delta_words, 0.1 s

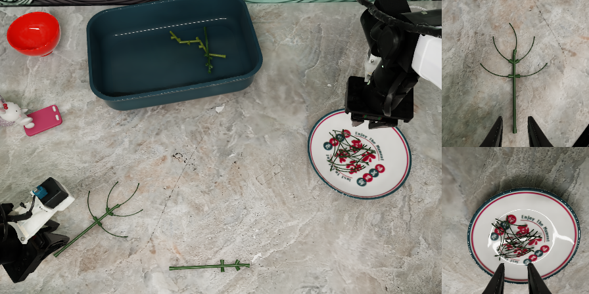R 248 617 362, 2 100 7, 98 -1 -18, 27. L -279 646 168, 39 85 35, 67 0 -74, 29. Camera 716, -1 89 45, 100 1 0

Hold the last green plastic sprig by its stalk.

R right 0 tipaway 0 close 1 L down 3 tipaway 0 open 1
